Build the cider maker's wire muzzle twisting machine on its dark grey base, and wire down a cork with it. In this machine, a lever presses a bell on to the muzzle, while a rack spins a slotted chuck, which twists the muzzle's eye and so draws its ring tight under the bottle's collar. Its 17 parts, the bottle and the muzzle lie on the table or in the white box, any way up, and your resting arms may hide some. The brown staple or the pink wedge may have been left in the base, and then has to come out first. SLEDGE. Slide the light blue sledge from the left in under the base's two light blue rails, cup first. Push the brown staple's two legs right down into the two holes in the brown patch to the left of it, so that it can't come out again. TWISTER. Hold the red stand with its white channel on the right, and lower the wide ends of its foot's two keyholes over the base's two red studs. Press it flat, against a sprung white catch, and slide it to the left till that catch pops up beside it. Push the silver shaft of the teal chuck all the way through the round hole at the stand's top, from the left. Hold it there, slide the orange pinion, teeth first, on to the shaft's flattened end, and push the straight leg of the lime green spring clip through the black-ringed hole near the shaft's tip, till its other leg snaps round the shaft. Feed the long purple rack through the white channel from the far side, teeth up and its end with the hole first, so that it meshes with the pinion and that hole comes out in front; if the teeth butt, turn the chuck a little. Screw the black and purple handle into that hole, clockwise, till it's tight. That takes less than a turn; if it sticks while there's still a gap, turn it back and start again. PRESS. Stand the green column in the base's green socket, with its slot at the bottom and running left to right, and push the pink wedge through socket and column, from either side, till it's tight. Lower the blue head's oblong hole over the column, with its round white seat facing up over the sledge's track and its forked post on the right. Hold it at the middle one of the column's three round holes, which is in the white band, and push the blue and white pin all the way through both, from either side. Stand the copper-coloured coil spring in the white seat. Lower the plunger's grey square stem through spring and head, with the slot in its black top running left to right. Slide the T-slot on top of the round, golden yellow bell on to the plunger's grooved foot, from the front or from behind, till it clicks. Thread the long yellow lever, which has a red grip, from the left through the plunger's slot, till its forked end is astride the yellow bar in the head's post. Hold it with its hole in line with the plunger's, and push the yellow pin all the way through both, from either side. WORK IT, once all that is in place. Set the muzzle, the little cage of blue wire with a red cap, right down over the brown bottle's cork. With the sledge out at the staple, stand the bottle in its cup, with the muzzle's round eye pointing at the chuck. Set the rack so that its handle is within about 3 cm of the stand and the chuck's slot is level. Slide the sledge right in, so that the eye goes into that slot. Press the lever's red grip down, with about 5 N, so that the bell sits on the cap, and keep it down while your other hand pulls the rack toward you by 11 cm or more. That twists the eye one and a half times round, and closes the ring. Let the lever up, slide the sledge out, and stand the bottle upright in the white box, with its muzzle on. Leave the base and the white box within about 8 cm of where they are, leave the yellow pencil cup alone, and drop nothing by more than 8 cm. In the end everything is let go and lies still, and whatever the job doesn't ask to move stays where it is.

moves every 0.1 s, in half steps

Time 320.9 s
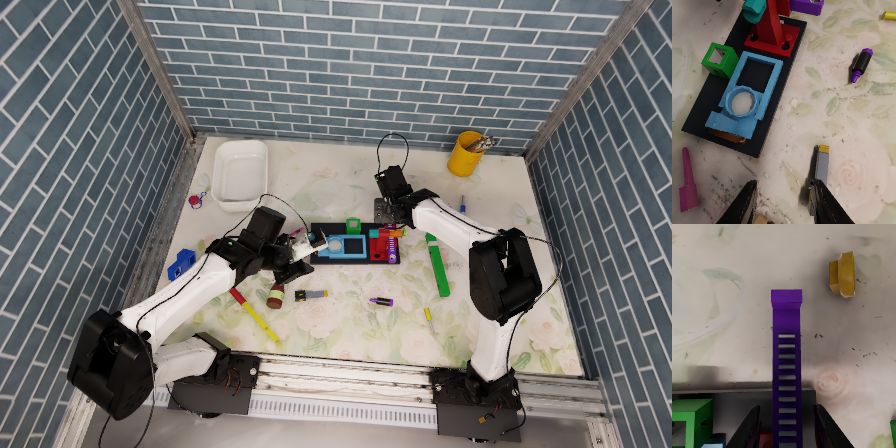C561 R539716377501585552600499499037 L484705332558578522531504405040

L563524486500518504500
R500492496500500500500 L564516492504516504500
R503486490498502498500 L570512492504518502500
R505482484 L583520487502524504500
R505480486 L565518486502518504500
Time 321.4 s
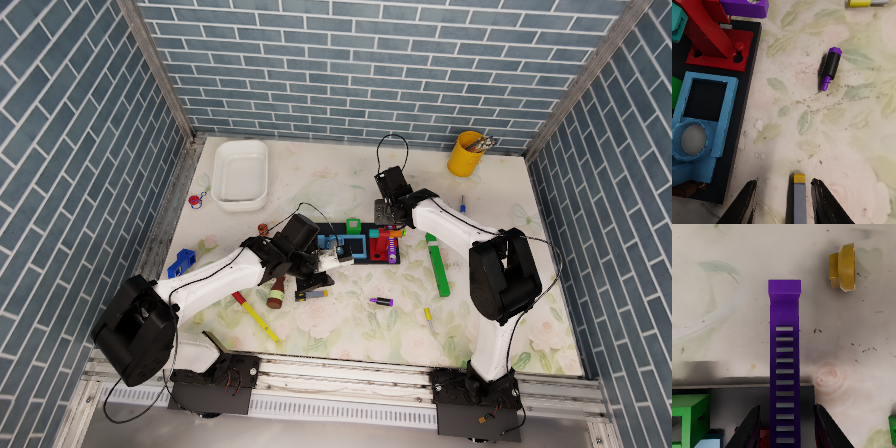C561 R539717376502586550600498499037 L497711328556582510515502401040

R501462484502500500500 L563520486502518504500
R498446478504498502500 L569520484502520504500
R496432472504496502500 L583526481501526506500
R507420463508488503500 L586532476501528508500
R520418454510480503500 L584532475501528508500
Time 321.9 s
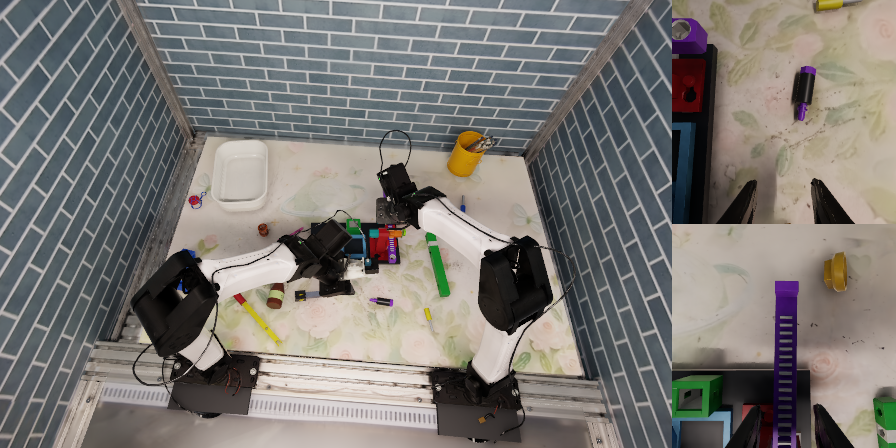C561 R539708372499585552600499503037 L511717323553585500499500400040

R524434456508480503500 L566526478501524506500
R532442449506474503500 L555524481501520506500
R540450450506472501500 L547522482501518506500
R547454444506472501500 L546524478499516506500
R545448440510468503500 L530520479499512506500
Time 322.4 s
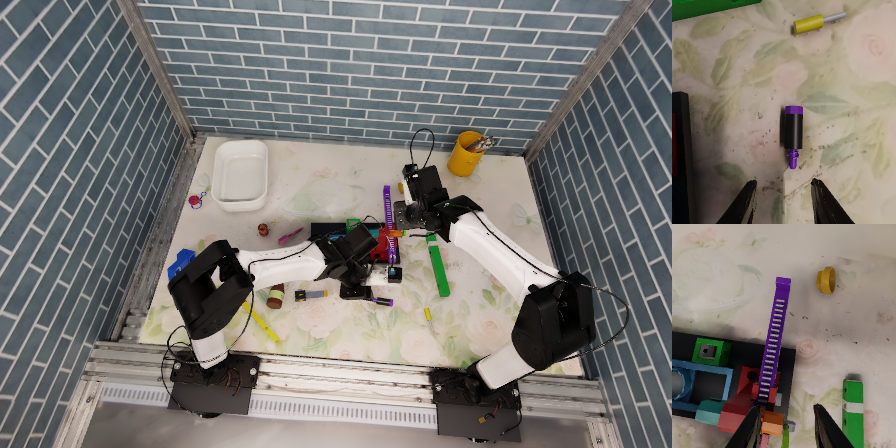C561 R546695364489582556598501518037 L523720321550586494487500401040

R543448438510466503500 L513516485498508504500
R541454438510466503500 L499510490
R543464436510462503500 L499508492
R544474430512460505500 L499508492
R539486436510464503500 L499508490
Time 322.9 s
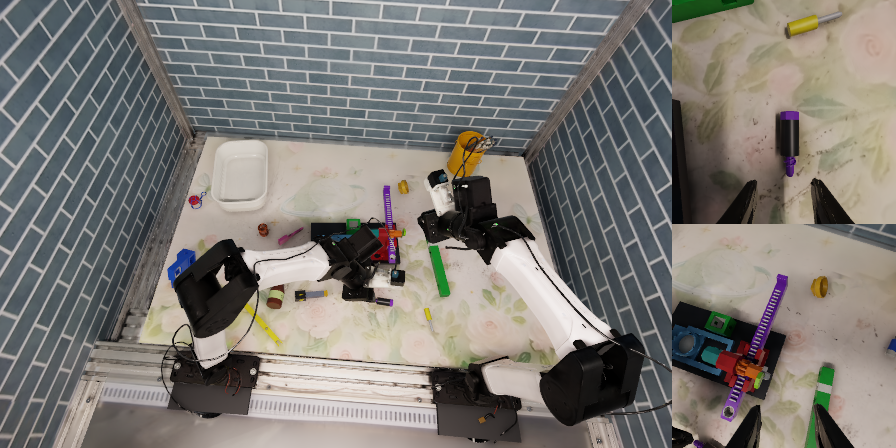C561 R557685353476576561594502535037 L524721320550587493485500401040

R539496436510464505500 L499508492
R539502436512462505500 L499508492
R531512445508470503500 L499506494
R527514445508470503500 L500504496
R522516450508472505500
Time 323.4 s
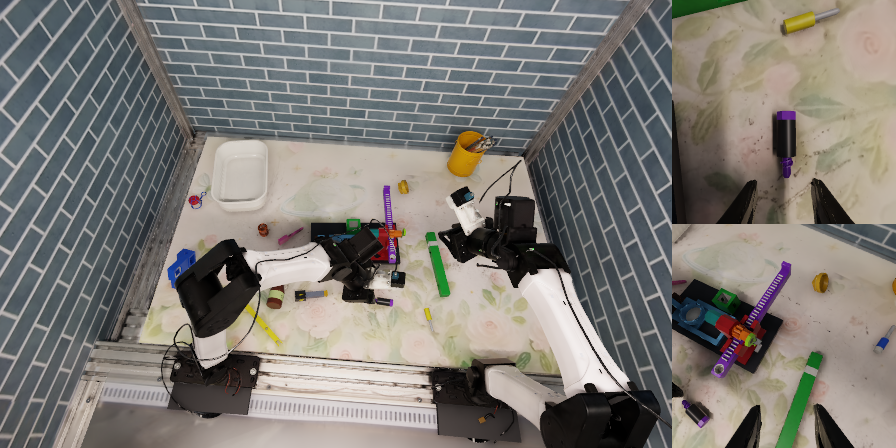C561 R567685344466571562588500548037 L523722320549587492484500401040

R520522454506476505500
R518520456505478506500
R509516463505478506500
R511516467505482506500
R505516469502484504500
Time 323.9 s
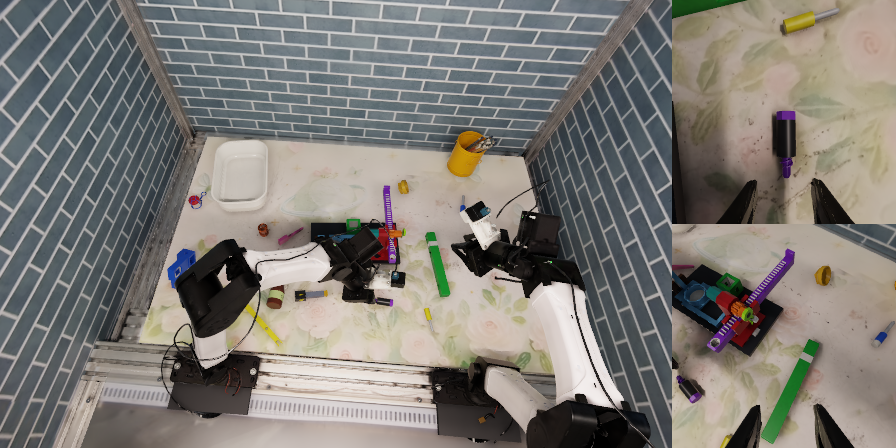C561 R573688339461569561584499554037 L524722320549587492484500401040

R502514472502486504500
R500512476503488506500
R502512476501490506500
R502512476501492506500
R502512476501492506500
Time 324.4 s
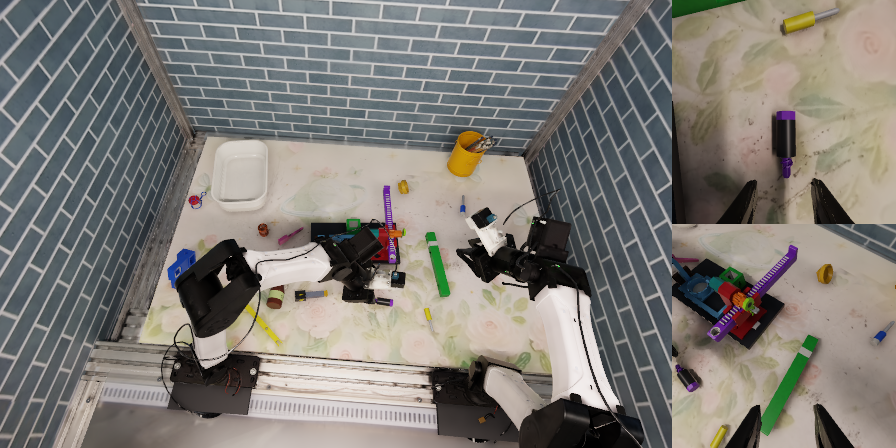C561 R576688337458567561582498558037 L524722320549587492484500401040

R500512478499494506500
R494512482499494506500
R491510485499494506500
R489510487499496506500
R491508487499496506500
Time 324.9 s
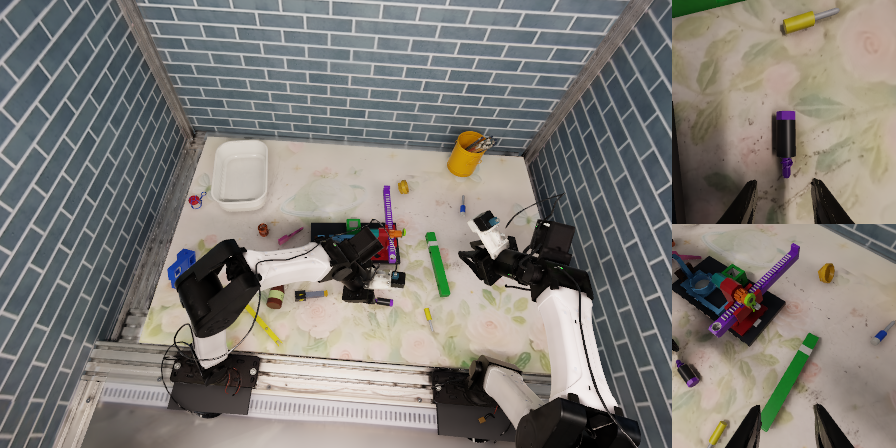C561 R576689335457567561581498559037 L524722320549587492484500401040

R491508489497498506500
R493506491
R495504494
R498502496
hold
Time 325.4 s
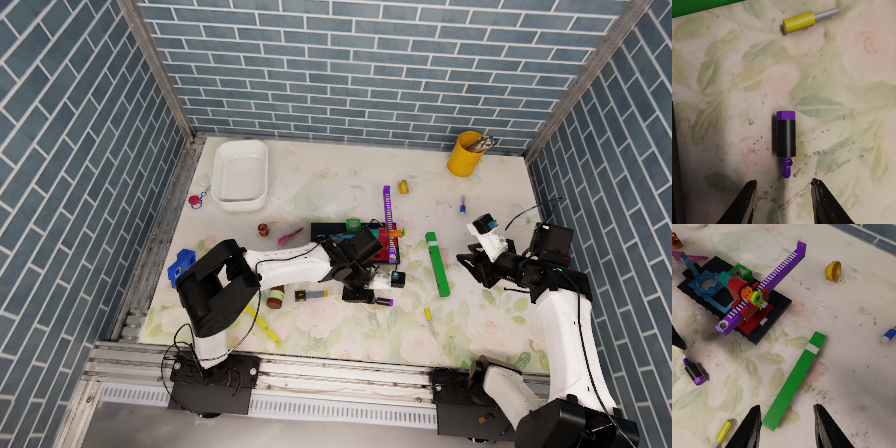C561 R575690334455567559580501560037 L524722320549587492484500401040

hold
hold
L512514501500498498500
L522526502502498496500
L526528504504498496500
L524526504503498494500
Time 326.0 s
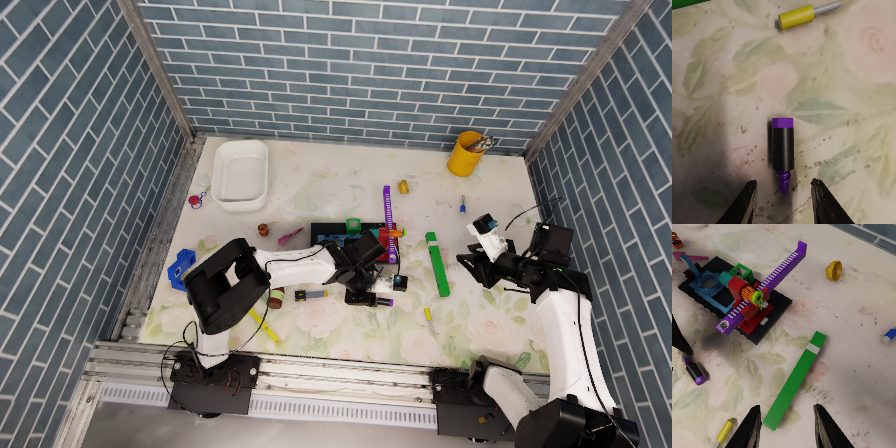C561 R575690334455567559580501560037 L526726319548587491483499401040

L521518506503496494500
L517516507502496496500
L514516505
L512514503
L512512503
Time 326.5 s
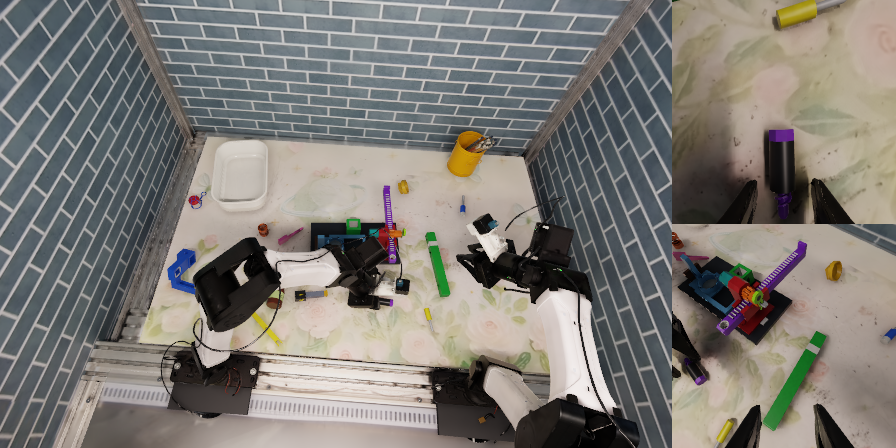C561 R575690334455567559580501560037 L528730318549587491483499402040

L512514505
L510514503502496500500
L506512503
L505506506
L505500510502496498483
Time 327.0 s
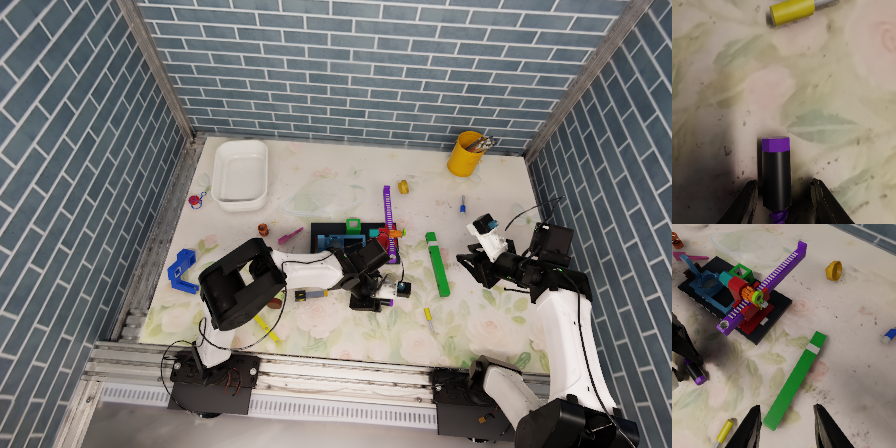C561 R575690334455567559580501560037 L528732317548587490482498402036

L505498512504494498483
L505498510504494498491
L505498510504494498500
L503500510
L501500508
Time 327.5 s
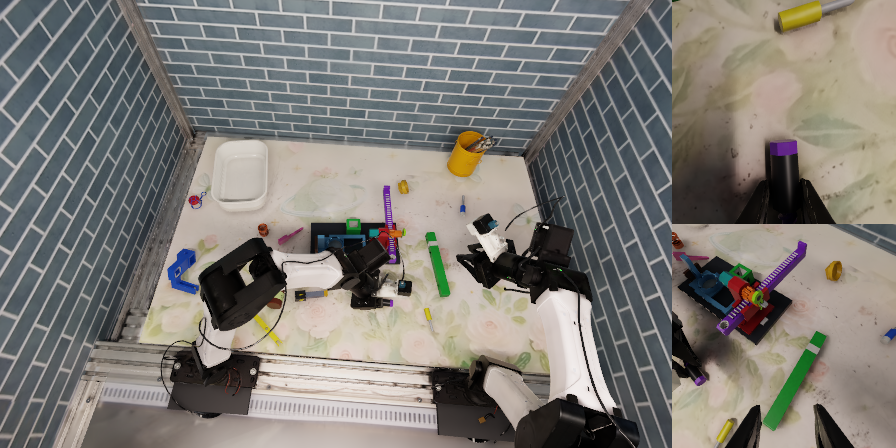C561 R575690334455567559580501560037 L529732318550586491484500401024

L498500504502498502486
L496502502500500502486
L496502500500500502492
L498500500500500500493
L498502500500500502493
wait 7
L496472500498500500490
L494442501496498498490
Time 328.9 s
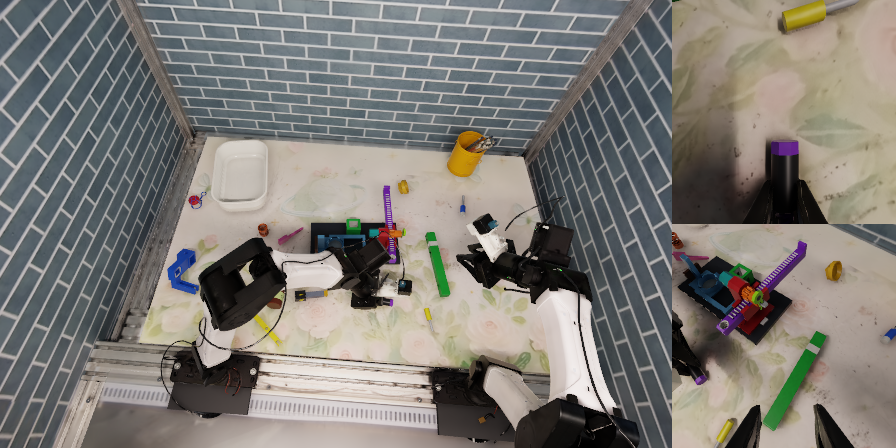C561 R575690334455567559580501560037 L529732318549587492484499401017

L501416510499498486490
L514390521503496470490
L526386526507496461490
R476490504488494497500 L525384534506496453490
R453482508473488494500 L525390534505496447490
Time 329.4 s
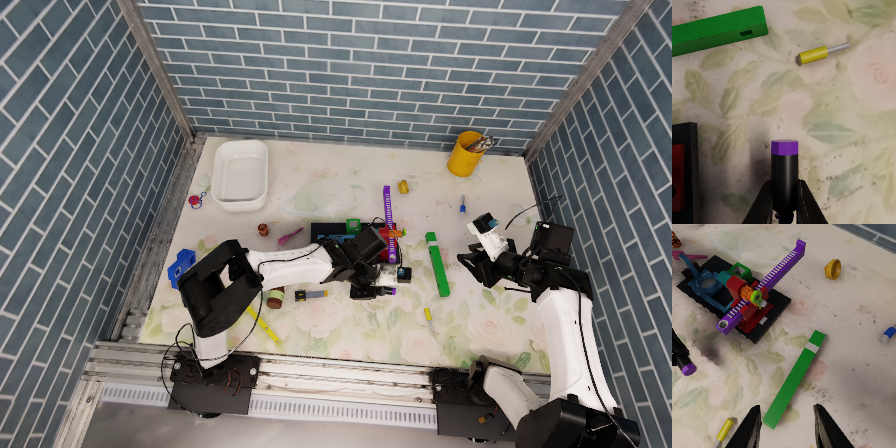C561 R574688335455568558579501561037 L529718322558581496488504401017

R451482510471488494500 L520410524504498453490
R447486509467486495500 L521410528504498451490
R444490503463486495500 L523406530505500447490
R440486507463482495500 L521408532507500447490
R431482510465478495500 L519408534509500447490
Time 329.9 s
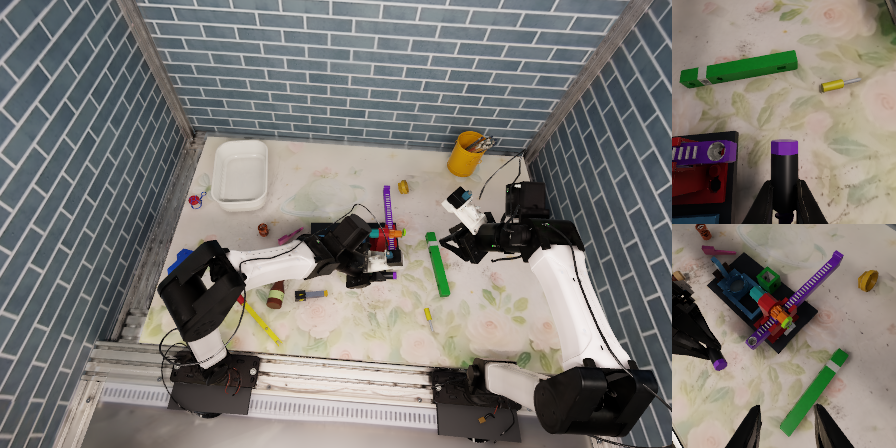C561 R562681341451577540570508570037 L529710329573568501495507400017

R433484510465480495500 L521406534509500447490
R433484510467478495500 L519410532510500449490
R431486512467478495506 L515412537511500447490
R431490514469478493506 L511412539511500445490
R448498505473482494500 L513418531512502453490
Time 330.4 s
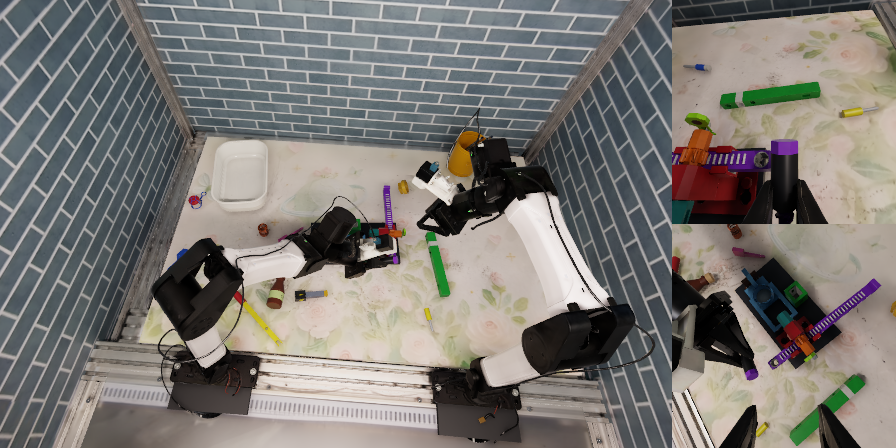C561 R549674348449583523560515578042 L530705335584554506501510400017

R454504500473484494500 L513416531512502453490
R458504500473486494500 L513416531514502451490
R455500508477484494500 L507424534512500449490
R452504506480484496500 L503428536512500449490
R471512492482488496500 L503432532512500451490
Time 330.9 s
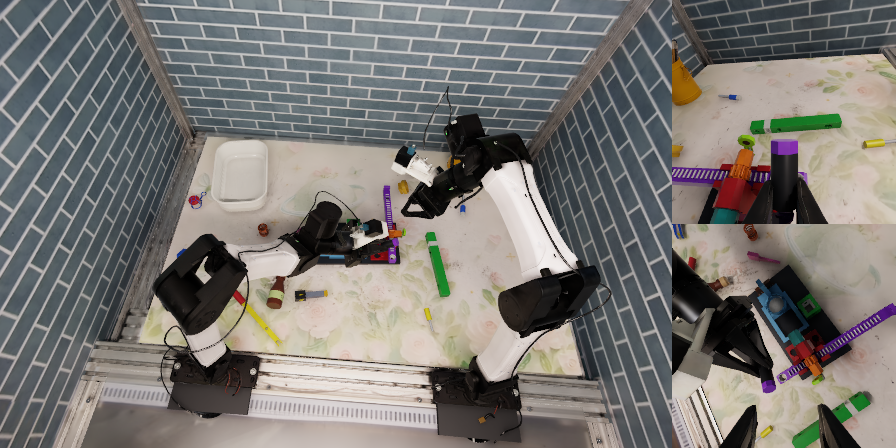C561 R540671354449585511553521582042 L530698344594533513510512401017

R485514485486492495500 L502430528512500453490
R494516480488494497500 L503436516513502463490
R493516485492496497500 L501436514513502465490
R493516489492496499500 L499442512513502467490
R491516489494496499500 L497452512511502469490
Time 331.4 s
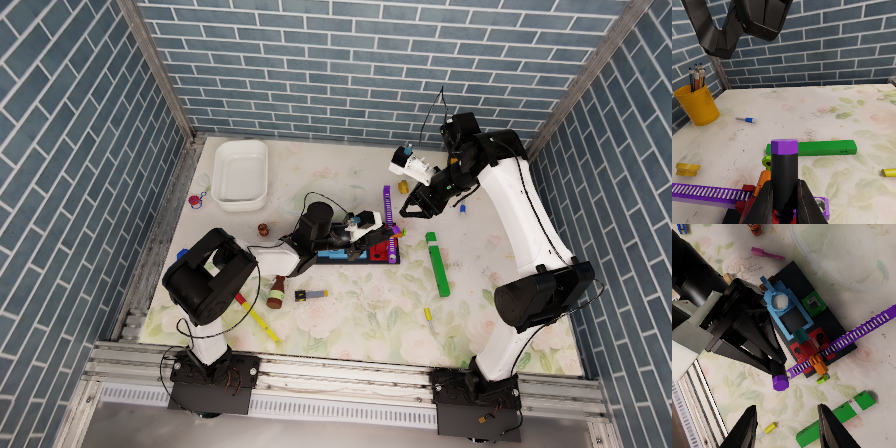C561 R539671353450586508553523582042 L531692349597516517515513402017

R493514491494496499500 L495458510510502473490
R495514492494496499500 L495456510510502473490
R498512496 L495454508510502475490
R500510498 L495458508510502475490
R500506498 L495460508510502475490
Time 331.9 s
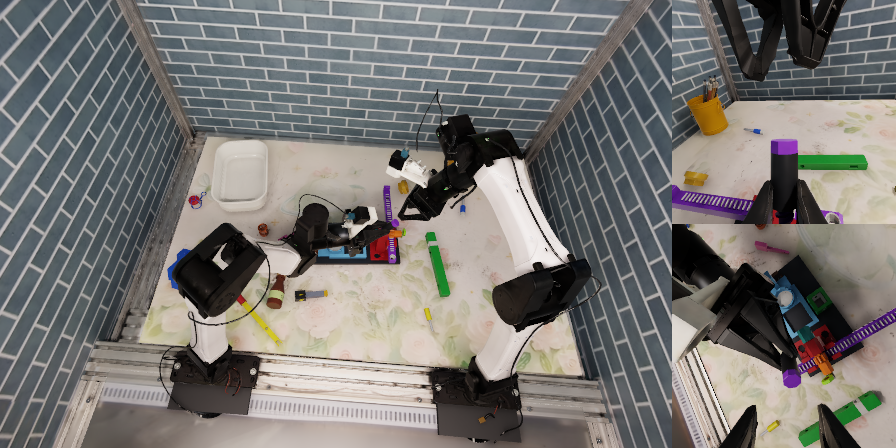C561 R538673352450587505551525582042 L531690352598507520519512402017

L494464505510502479490
L494466501509502483490
L494464497509504487490
L494468497509504489490
L494472497509504491490
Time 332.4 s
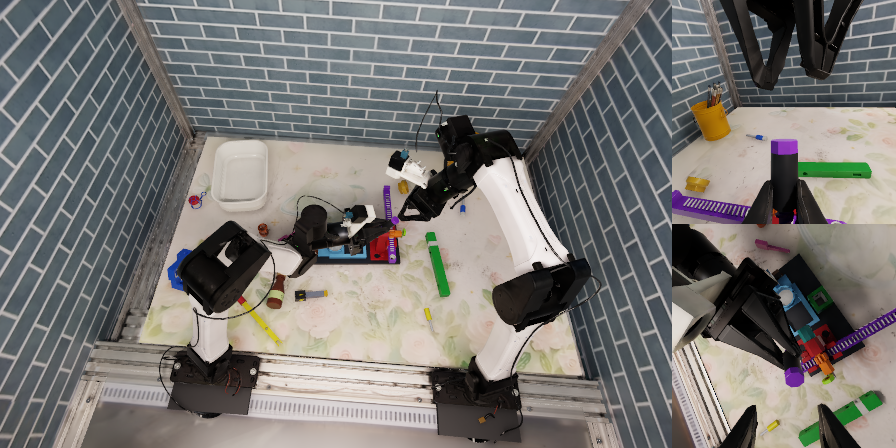C561 R538673351450587505551525582042 L531689352598503520520511403017

L496472496509504491490
L496476496507504491490
L498482496505502494490
L498488496
L498496498
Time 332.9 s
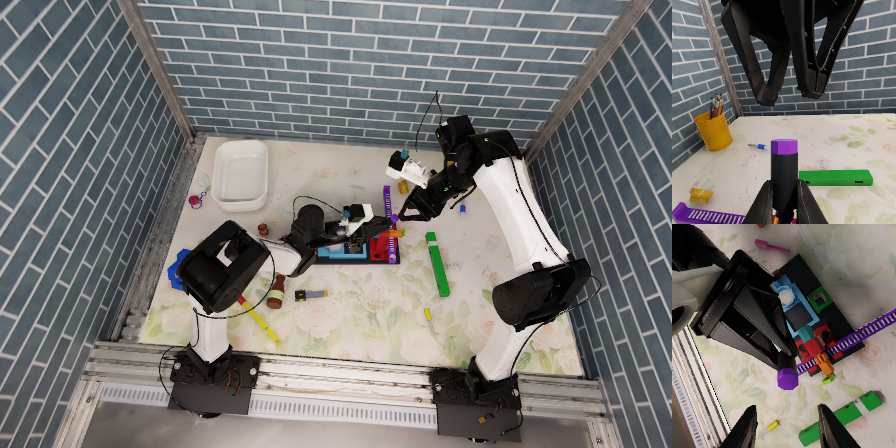C561 R538673351450587505551525582042 L531686352598498519519514403017

L500498498
hold
hold
R491512507504498502500
R481524514508496501500
R479524516510496501500
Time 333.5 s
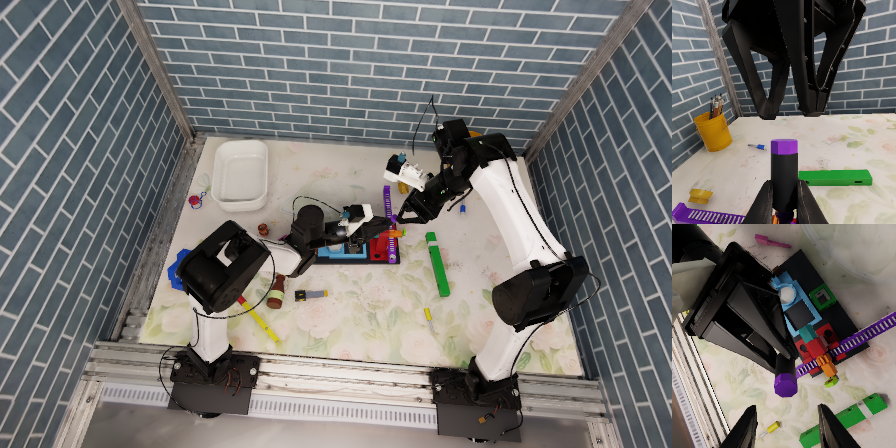C561 R537677351451587503550526582042 L530686352598498519519514403017

R479516516512498501500
R483508516514500501500
R487508513512500501500
R491498511510502501500
R495492508510502501500
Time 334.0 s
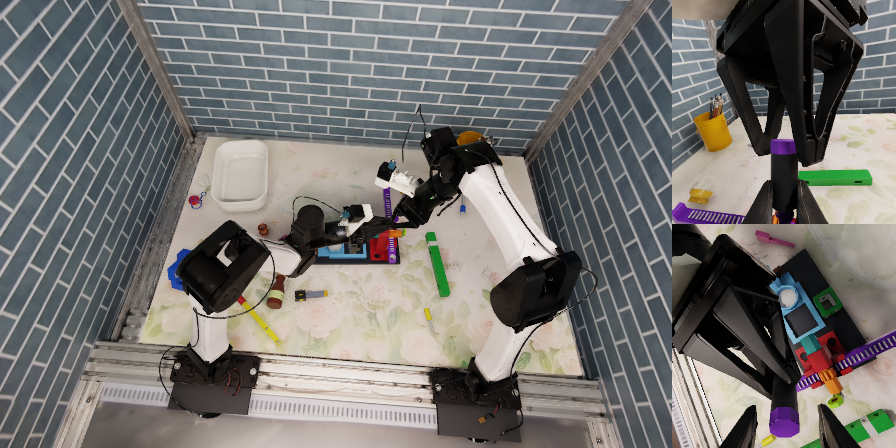C561 R534682352450587502548525584042 L530686352598498519519514403017

R494494505508502501500
R494498501506502499500
R494498499
R496494500506504499500
R498490504506504499500
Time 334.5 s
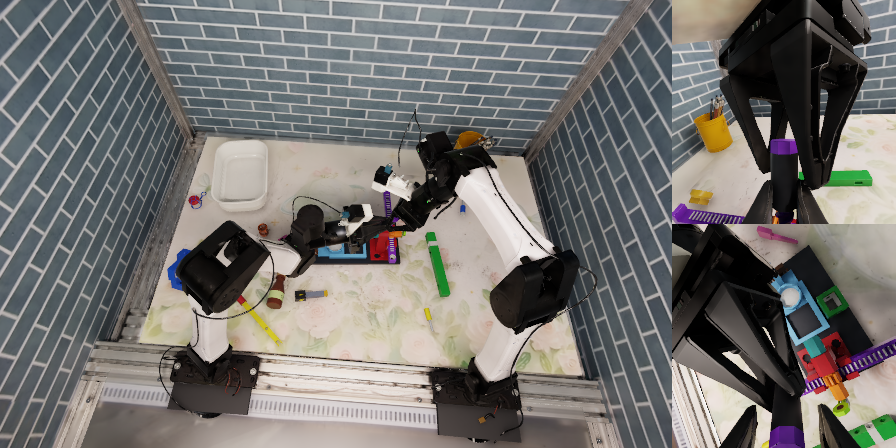C561 R533685351451587501547526584042 L530686352598497519519514403017

R501484506508504499500
R501484506508504499491
R503482506508504499491
R503484506508504499495
R503484506508504499500
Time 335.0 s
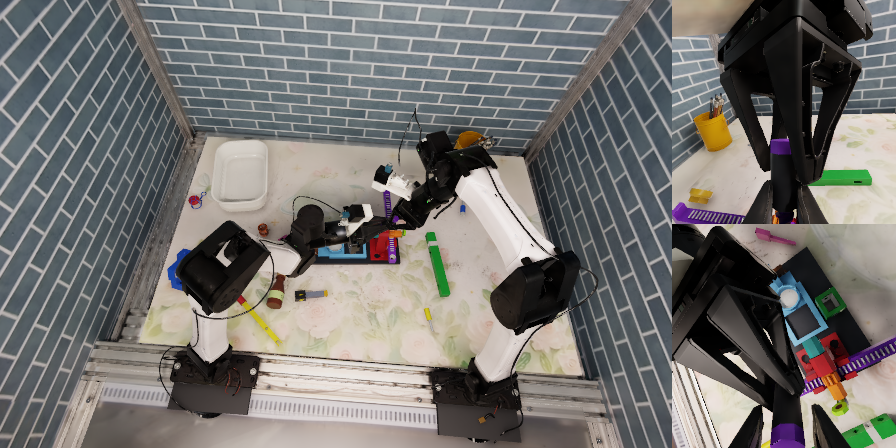C561 R533684352451587503548525584034 L530686352598498519519514403017

R500488504506502499500
R500494502
R500500502500500500487
R500502502500500500487
R500500502500500500493
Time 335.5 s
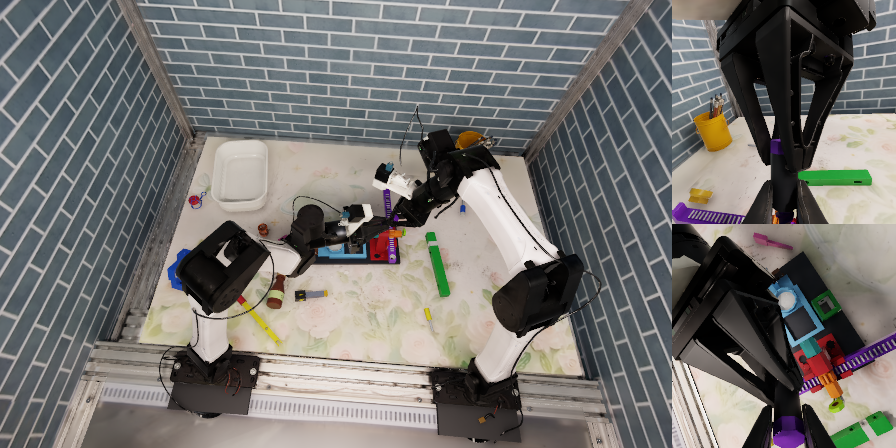C561 R533683352451587505549523584022 L530686352598498519519514403017

hold
hold
hold
R500500502500500500487
R500500502500500500487
R498500500498500502492
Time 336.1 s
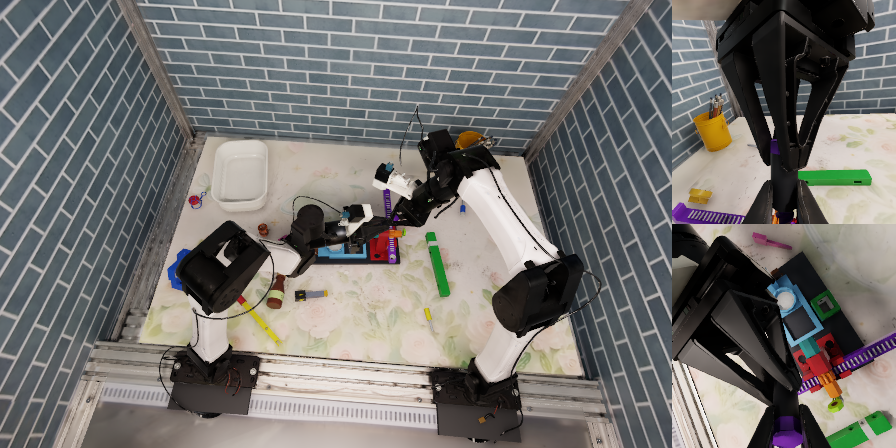C561 R533683352451587505549522584017 L530686352598498519519514403017

R500500500498500502493
R500500500498500502493
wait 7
R496502498
hold
hold
hold
hold
hold
hold
L500500500500500500514
hold
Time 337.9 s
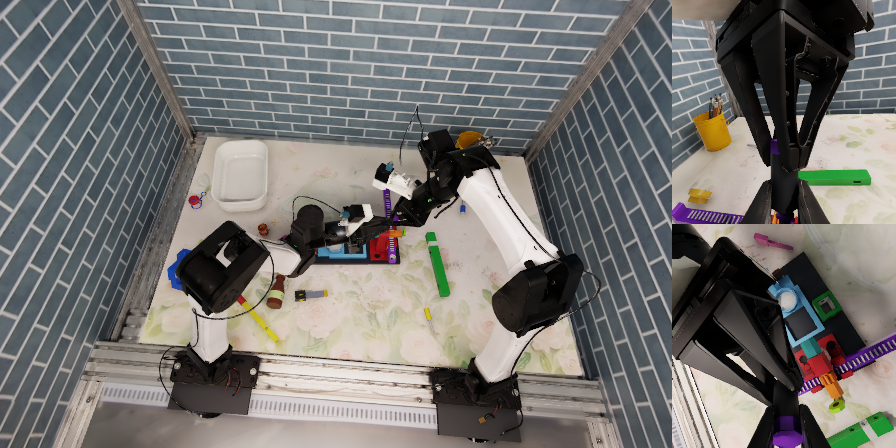C561 R532683352450586504548524584017 L530686352598498519519514403024

hold
R504502504 L500500500500500500490
R508504505503502494490 L500500500500500500489
R508504505503502494490 L500500500500500500494
R508504503503502494490
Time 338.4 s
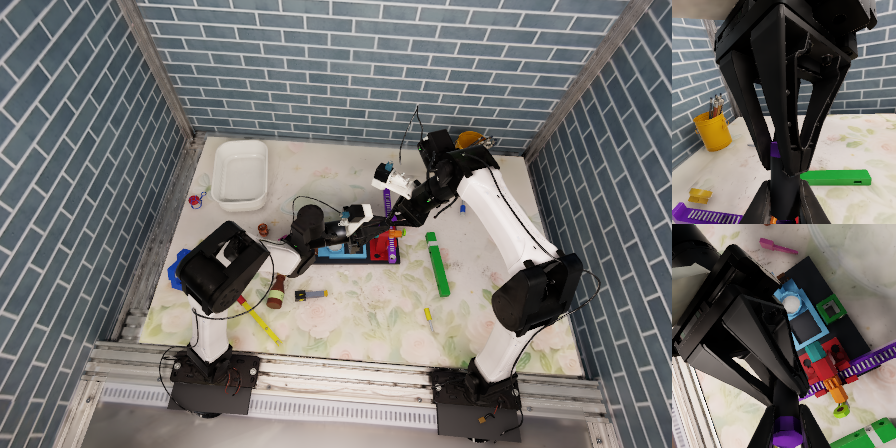C561 R532683351449586503547525584017 L530686352598498519519514403019

R508504503501502494490
R506502503
R504500502 L500500500500500500511
L500500500500500500511
L500500500500500500506
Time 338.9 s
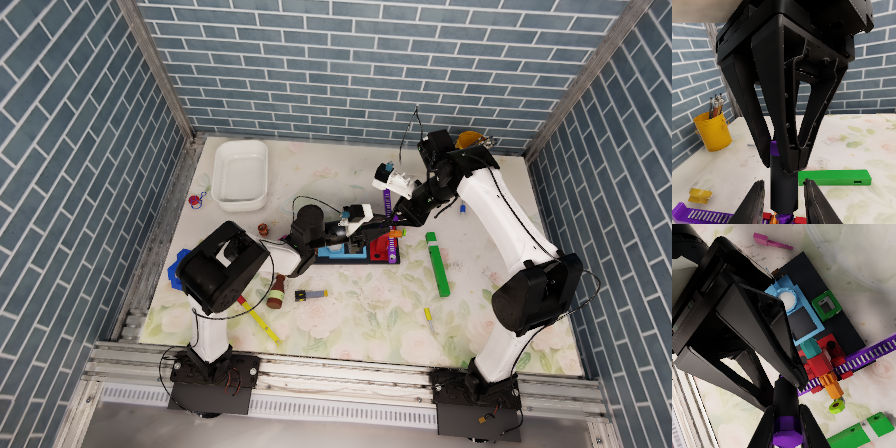C561 R533683352451587504549523584017 L530686352598498519519514403030

hold
hold
hold
R505506494503484494490 L500498498
R511512485507470485490
R513518483510456479490 L487498493502504500500
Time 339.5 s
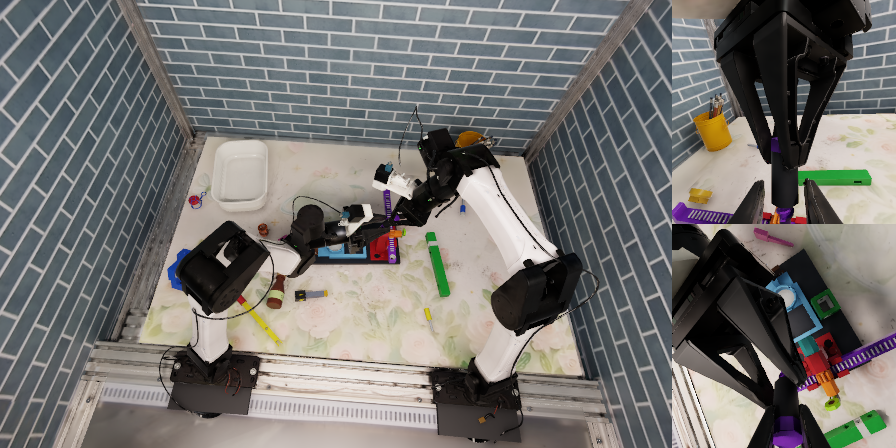C561 R534683352453588504544520587017 L530686352598498519519514403030

R512522479510448475490 L475498488
R510524479510444475490 L448504482498504502500
R512524479510442473490 L426506484498502504500
R514522479510446475490 L415508487493496511500
R514522479510448475490 L415514487487490517500
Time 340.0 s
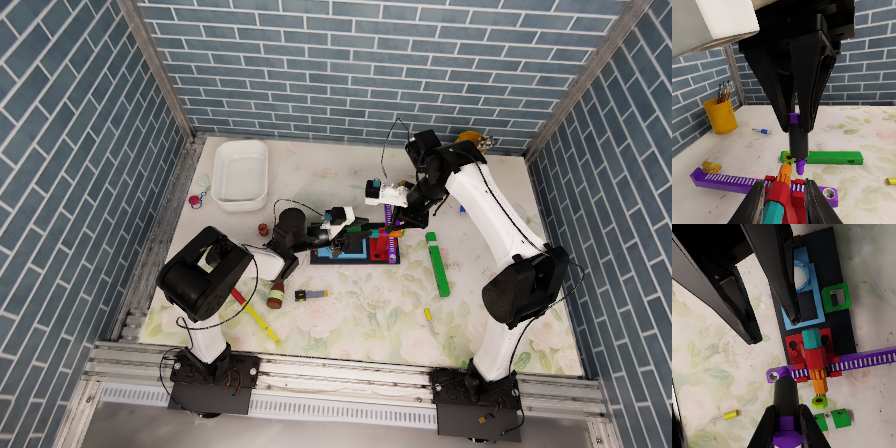C561 R534686351466594499518508598017 L518688351597502523523510403030

R513516483506460481490 L441514487487494517500
R511518485506460481490 L445520487484492519500
R511518485506456479490 L441530489480490522500
R511520483508452477490 L429536486478488526500
R510522481508450475490 L427530488478486524500
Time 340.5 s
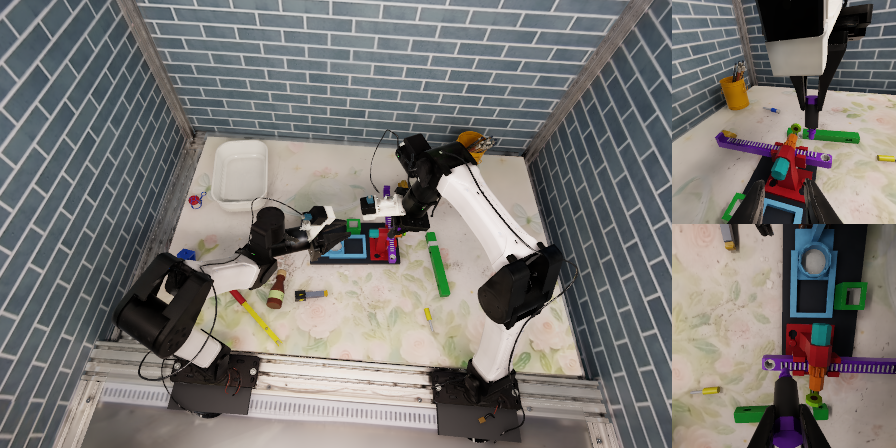C561 R535688349477597498495501600017 L505687349594513531530507405030

R513522483508450475490 L431530488478486524500
R515524483508450475490 L431536488476486526500
R516526481506452475490 L431540488476486526500
R516528479504454476490 L431538488476486526500
R512524481504458478490 L432538484476486524500
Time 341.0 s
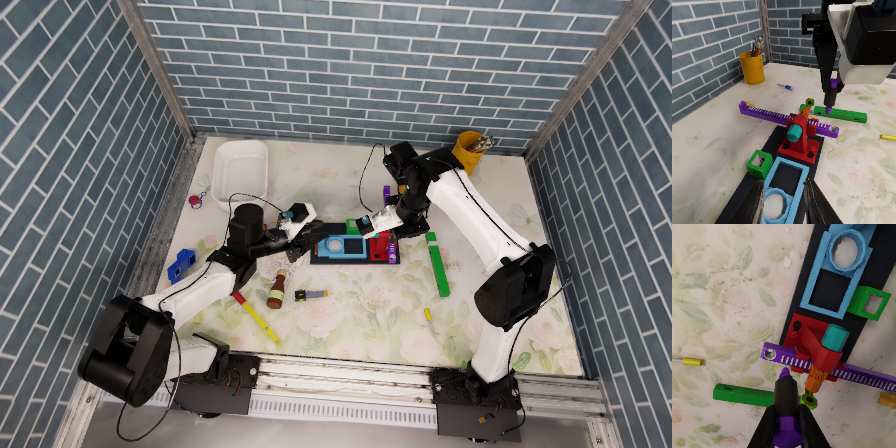C561 R535691347490600499468498595017 L491687348588527540540503409030

R511522483504462482490 L432538484474486524500
R509520485505470486490 L432534484476488524500
R511520485505474488490 L432530484476488524500
R509520487503480492490 L433520486478488524500
R507518487503486494490 L433510486480488524500
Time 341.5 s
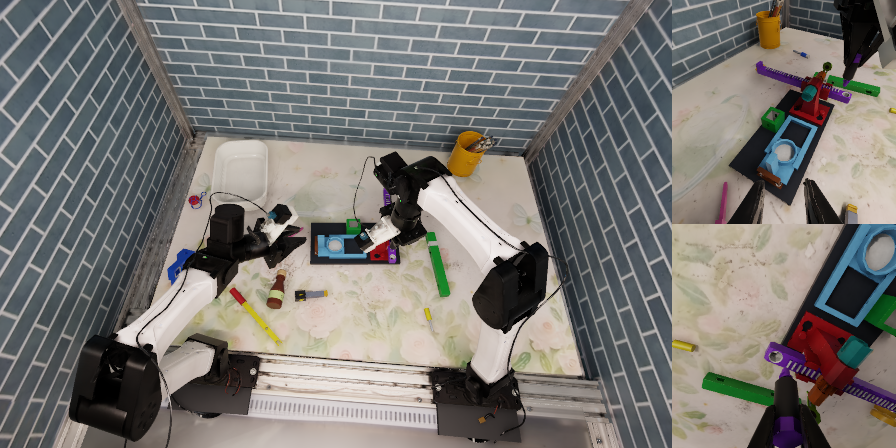C561 R535696346498600499455500589017 L477691346579543545550499414030

R507518489504490498490 L429506486482486524500
R507518487502492498490 L426508484480486522500
R505510488502494500490 L424508484480486522500
R503500490502494500490 L427506486480486522500
R505494490502494500490 L449504486485492517500
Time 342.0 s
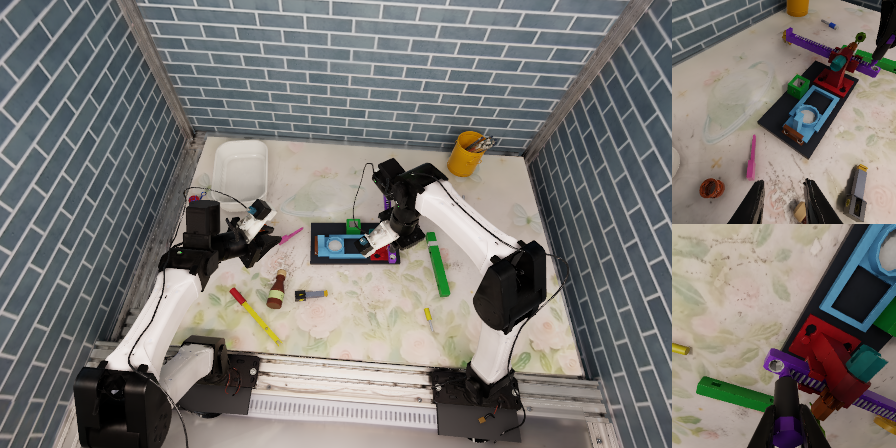C561 R535700346499600499454500589017 L462690345566556550561499421030

R505492490502494500490 L457504486487494515500
R505492488502494500490 L461502487489494513500
R507492487 L459498494491492511500
R505492488 L469494495493494509500
R503494492 L476492496495496506500
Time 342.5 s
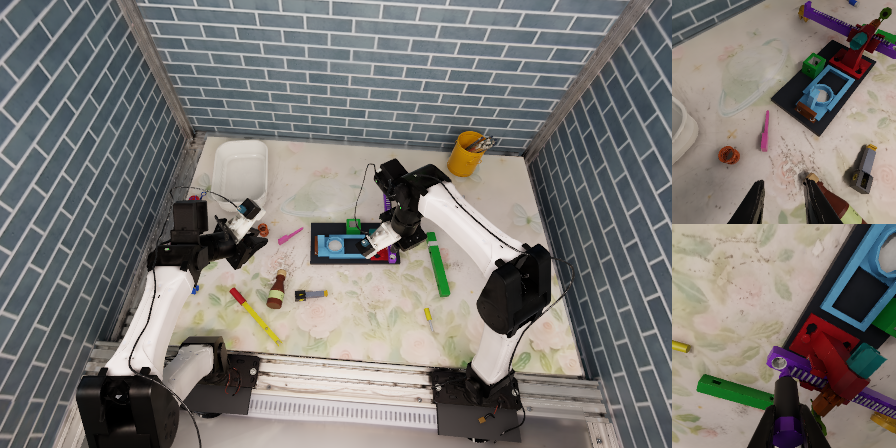C561 R536699345498600501452498588017 L454691344558564551566499425030

R502500496 L480492498494498505500
R502504496 L480490500496498504500
R502504498 L480490500496498504500
R502504498 L482494500494498505500
L482494500494498505500
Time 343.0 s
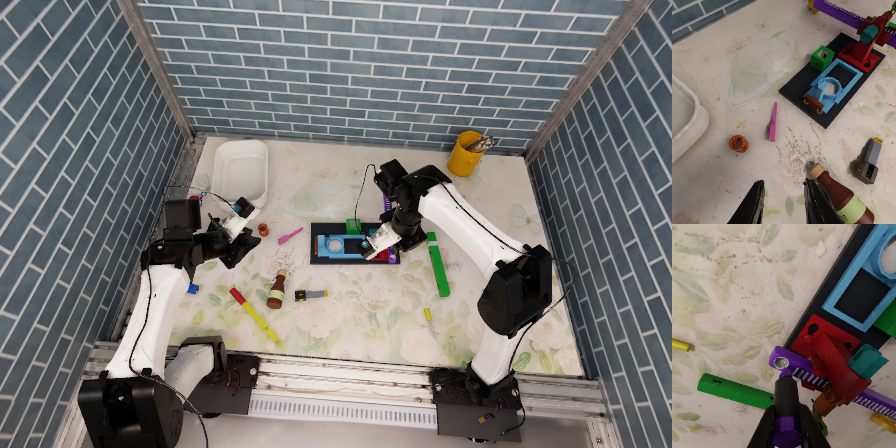C561 R536699344499600501451499587017 L450691344554566551568500427030

L488494501
L492496501
L498496500
L498496500
L500494500
